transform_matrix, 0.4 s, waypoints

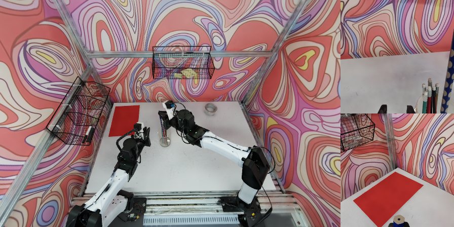R 392 120 308, 67 73 -16, 72 -68 -10, 7. L 343 201 227, 95 -29 -14, -27 -96 10, 16. Camera -84 69 904, 62 0 -78, -1 -100 -1
right matrix: 0.178 0.723 0.667 0.392 0.047 -0.683 0.729 0.120 0.983 -0.098 -0.156 0.308; gripper: 0.007
left matrix: 0.158 -0.274 0.949 0.343 0.055 -0.957 -0.285 0.201 0.986 0.098 -0.136 0.227; gripper: 0.016

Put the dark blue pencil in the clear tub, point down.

right matrix: 0.152 0.726 0.671 0.386 0.036 -0.683 0.730 0.119 0.988 -0.086 -0.130 0.228; gripper: 0.000
left matrix: 0.157 -0.274 0.949 0.343 0.056 -0.957 -0.286 0.201 0.986 0.098 -0.135 0.227; gripper: 0.015
